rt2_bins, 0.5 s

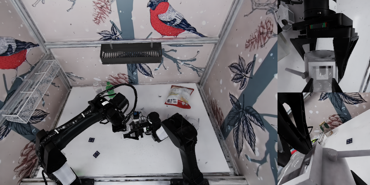R 254 35 125, -26 96 0, 78 21 -59, 78. L 255 42 185, 4 -27 -96, -98 -22 2, 28. Camera -97 -62 895, 65 2 -76, 0 -100 -3

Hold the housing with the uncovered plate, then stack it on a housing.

0 128 128 128 128 128 128 79 128 128 127 128 129 127 141
